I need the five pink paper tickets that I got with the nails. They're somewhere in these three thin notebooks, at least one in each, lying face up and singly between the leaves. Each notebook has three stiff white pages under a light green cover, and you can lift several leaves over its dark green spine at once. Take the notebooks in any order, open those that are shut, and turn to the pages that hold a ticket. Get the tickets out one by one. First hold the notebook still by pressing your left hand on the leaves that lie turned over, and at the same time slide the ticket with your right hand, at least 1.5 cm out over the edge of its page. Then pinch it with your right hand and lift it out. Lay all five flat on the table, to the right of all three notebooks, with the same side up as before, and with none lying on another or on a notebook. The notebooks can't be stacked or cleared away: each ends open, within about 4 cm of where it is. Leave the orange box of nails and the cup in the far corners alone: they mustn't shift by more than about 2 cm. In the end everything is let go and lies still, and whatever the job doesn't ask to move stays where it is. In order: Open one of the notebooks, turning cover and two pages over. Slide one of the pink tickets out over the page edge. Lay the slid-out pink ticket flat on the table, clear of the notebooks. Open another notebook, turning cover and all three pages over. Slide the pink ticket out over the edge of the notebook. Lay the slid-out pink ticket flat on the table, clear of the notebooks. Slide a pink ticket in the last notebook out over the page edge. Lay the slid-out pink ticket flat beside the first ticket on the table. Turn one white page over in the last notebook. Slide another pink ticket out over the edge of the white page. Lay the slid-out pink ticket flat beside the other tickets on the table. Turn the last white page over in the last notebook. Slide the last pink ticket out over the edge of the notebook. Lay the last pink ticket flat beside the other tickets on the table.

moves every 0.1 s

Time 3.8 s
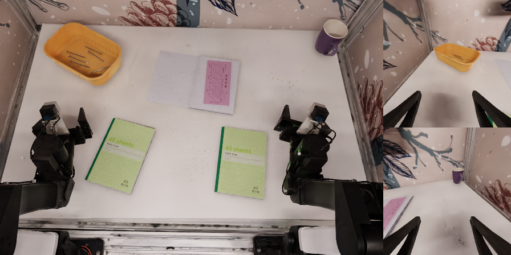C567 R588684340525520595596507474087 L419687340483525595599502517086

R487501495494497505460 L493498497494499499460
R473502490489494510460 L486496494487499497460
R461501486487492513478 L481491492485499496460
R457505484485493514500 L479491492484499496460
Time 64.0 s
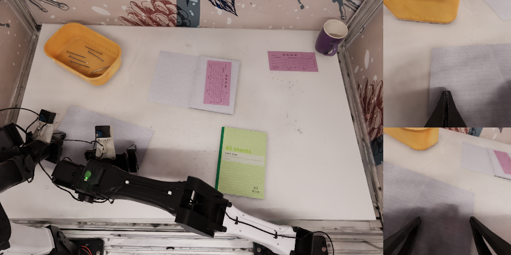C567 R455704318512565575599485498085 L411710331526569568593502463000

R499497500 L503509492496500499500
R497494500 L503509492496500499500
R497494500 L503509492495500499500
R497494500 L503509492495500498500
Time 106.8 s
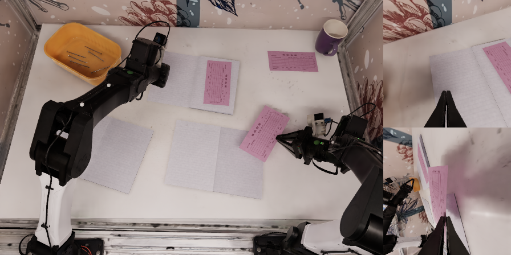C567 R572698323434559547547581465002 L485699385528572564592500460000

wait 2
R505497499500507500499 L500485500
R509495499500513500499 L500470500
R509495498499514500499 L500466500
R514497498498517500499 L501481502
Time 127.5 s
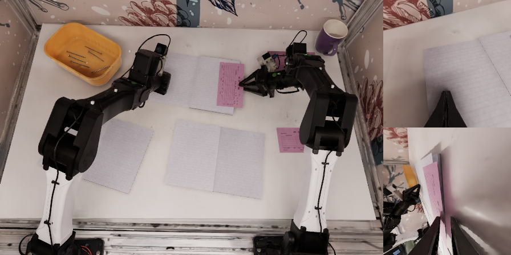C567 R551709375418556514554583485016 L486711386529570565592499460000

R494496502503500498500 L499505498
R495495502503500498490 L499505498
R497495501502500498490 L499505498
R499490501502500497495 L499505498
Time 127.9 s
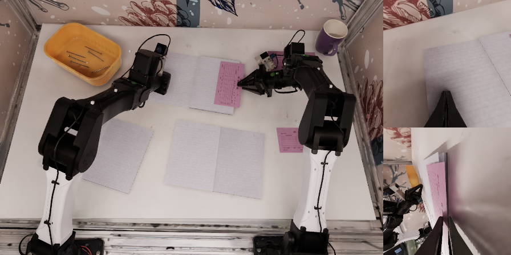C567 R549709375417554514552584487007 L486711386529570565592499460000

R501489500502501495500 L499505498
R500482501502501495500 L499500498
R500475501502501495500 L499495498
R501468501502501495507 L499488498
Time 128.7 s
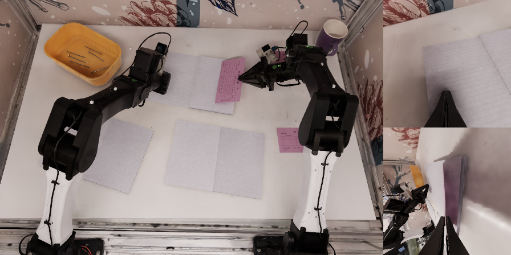C567 R549700376417554514553584485001 L486711385528573562592499460000

R505474498503501495500 L500469501
R504480500504500496500 L500469502504500499500
R504482501504500496500 L501469502504500499500
R504481501504500496500 L501469502504500499500
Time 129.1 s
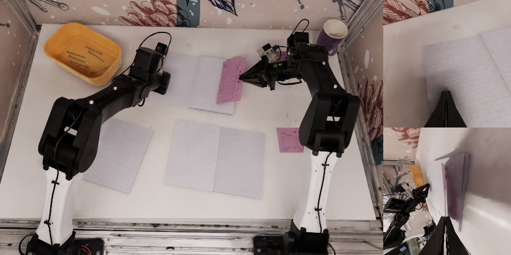C567 R549698375418555513553583484001 L485711385527574562592499460000

R504482502505500496500 L501469502504500498500
R503483502505500497500 L502469503505500498500
R502485503505500498500 L503471507507500497500
R501491502504500499500 L505471511509500497500
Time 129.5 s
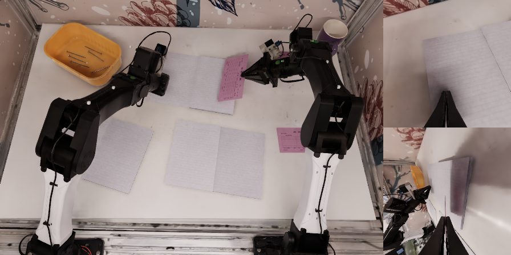C567 R549694376419557515556582487001 L484710382526577558592499460000

R501499501 L506473512509500496500
R501503500 L506478512508500497500
R500505500 L505484510507500497500
R500504500 L504490508506500498500
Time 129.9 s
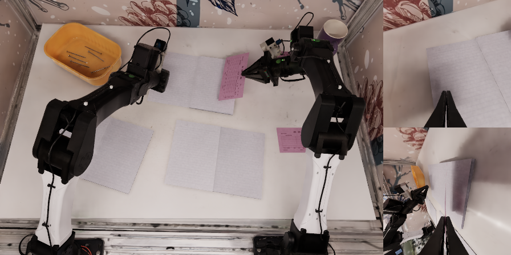C567 R550693376420557516556582488001 L485705384527574561592499460000

R500504500 L503493506504500498500
R500504500 L502496504
R500504499 L501499501
R500504499
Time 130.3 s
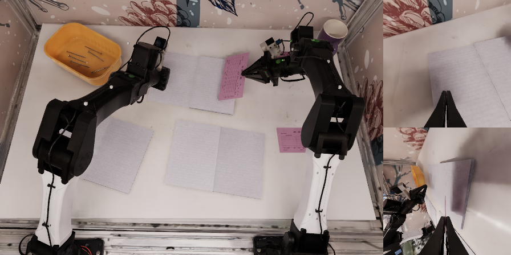C567 R550693376420557516556582488001 L486704385528572564592499460000

R500503499
hold
hold
R507498500500508501500 L500490499499498501500
R513494500500517501500 L500479499499497501500
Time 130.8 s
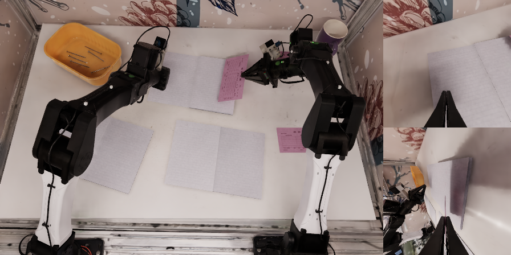C567 R549695374420557516555582484001 L485703385528572564592499461000

R522489500500522501500 L491467499499495501500
R533477511505526500500 L481457500501494500500
R532475519508522499500 L481462500501495500500
R533483517507522499500 L471471498500495501500
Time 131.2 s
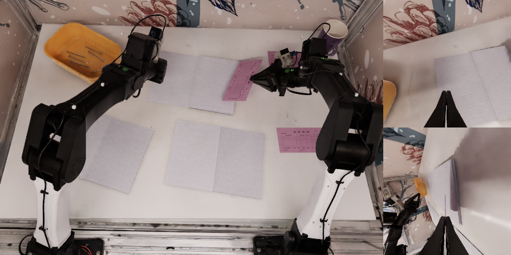C567 R557692372425557533550582473001 L483690385527570567593499464000

R532492513505522499500 L461484497498494502500
R527497509503520500500 L461495495496495503500
R534495510503523499500 L462500493495496503500
R539491513505526499500 L467501492495497503500
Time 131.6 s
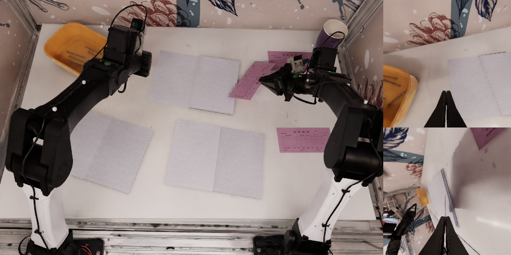C567 R565695371432558546544582463001 L471684385522569569596499471000

R544490511505529499500 L479504492496499502500
R547489512506530499500 L488506493496501502500
R548490513506531499500 L496508494497502502500
R549490512506531499500 L499509494497502502500
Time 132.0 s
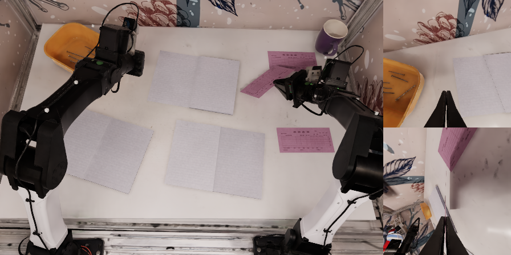C567 R577696370447558562533581452001 L467684385520570569596499473000

R549490511506532499500 L499509494497502502500
R550489511506532498500 L499507496497502502500
R551489511507532498500 L499505497498502502500
R552490510507532498500 L500504497
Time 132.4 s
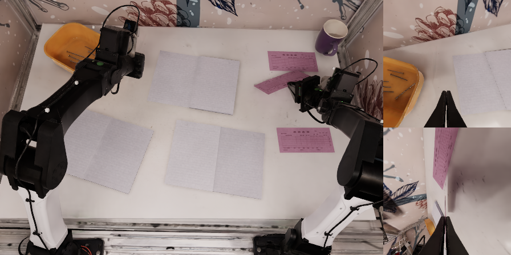C567 R589698370467558574519581445001 L467685384520571567596500471000

R546494509507533498500 L500502499
R539498509506533498500
R528499509507529498500
R521499510507525498500
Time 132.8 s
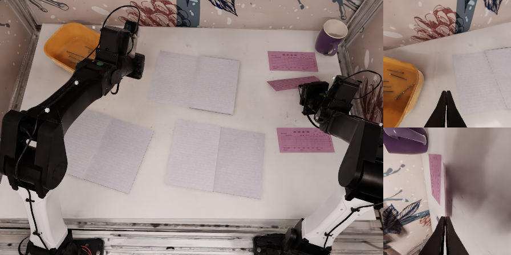C567 R598701370489558581505582442001 L467686383520572567596500471000

R513502509506518499500
R510505508505512499500
R509505507504508499500
R507506506502506499500
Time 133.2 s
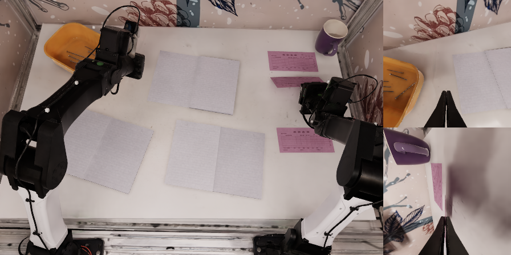C567 R600701371497555583500583445001 L467686383520572567596500471000

R505506504501504500500
R503507502501504500516
R502510500501503500516
R502512498501503500512
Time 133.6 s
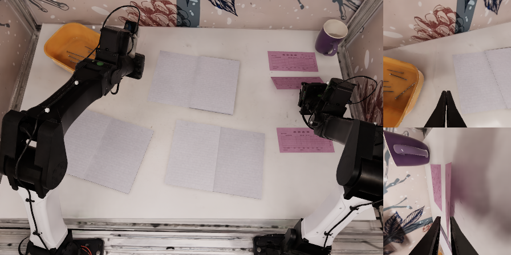C567 R600702370498555583500584445015 L467686383520572567596500471000

R502513497501503500500
R502512498501503500500
R502510499502503499500
R503507502502503499500
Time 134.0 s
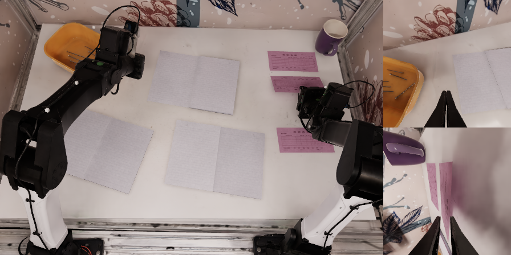C567 R600704368498555583500583445016 L467686383520572567596500471000

R503505503502503499500
R504504504502503500500
R504504503501503500500
R503505503
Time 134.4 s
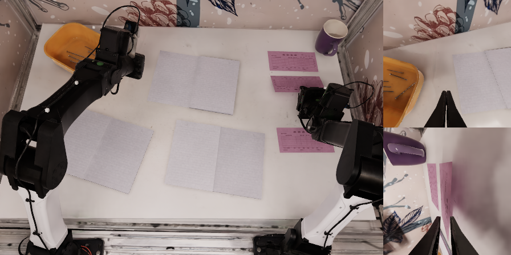C567 R600704369498554584500584445016 L467686383520572567596500471000

R503506503
R503505502
R502502502
R501498502
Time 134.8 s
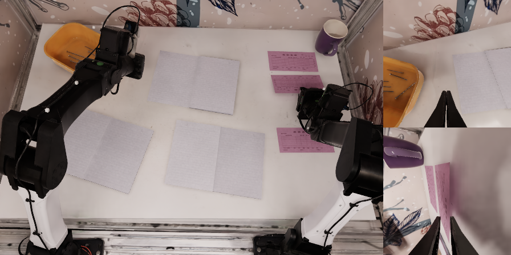C567 R601706369500555584498584445016 L467686383520572567596500471000

R500498502
hold
hold
hold
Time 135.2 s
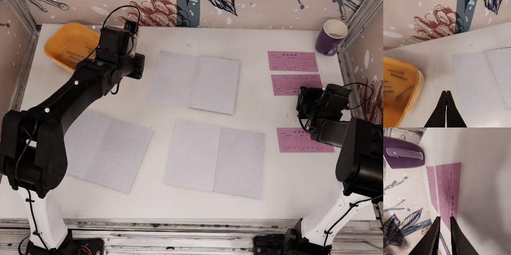C567 R601706369501554584498584446016 L467686383520572567596500471000

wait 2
R499504492
R499508484
R499497479
R501483479
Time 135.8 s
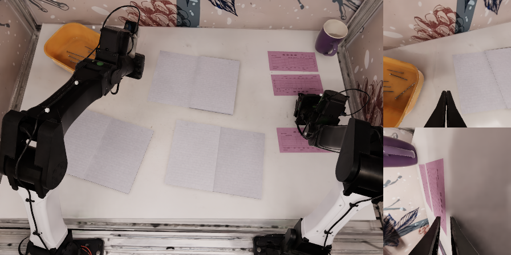C567 R599709365500556583498583444016 L467686383520572567596500471000

R501465489502491498500
R502460493501484498500
R493465497499478497530
R482469500498474497530
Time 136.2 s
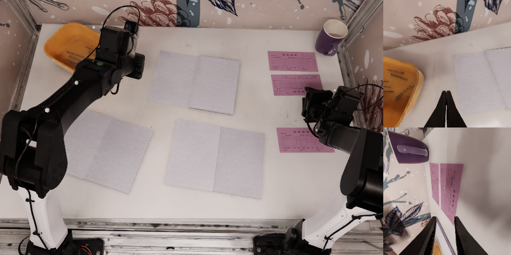C567 R601700364495555583504583445030 L467686383520572567596500471000

R467476500497471498516
R460483499496470498500
R456488499496470498500
R453491500497469498500
